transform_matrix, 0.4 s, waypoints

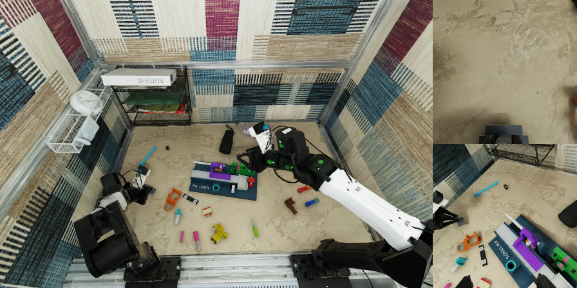R 297 -32 303, 53 70 -48, 63 -70 -33, 52. L 303 371 59, 64 -30 -71, -42 -91 1, 13. Camera -109 69 863, 63 0 -78, -2 -100 -1
right matrix: 0.568 0.633 0.526 0.297 0.134 -0.702 0.699 -0.032 0.812 -0.326 -0.484 0.303; gripper: 0.052
left matrix: 0.649 -0.418 0.636 0.303 -0.293 -0.909 -0.298 0.371 0.702 0.007 -0.712 0.059; gripper: 0.013

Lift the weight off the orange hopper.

right matrix: 0.567 0.634 0.526 0.297 0.135 -0.701 0.700 -0.032 0.813 -0.326 -0.483 0.304; gripper: 0.053
left matrix: 0.635 -0.423 0.647 0.301 -0.291 -0.906 -0.307 0.369 0.716 0.007 -0.698 0.057; gripper: 0.007
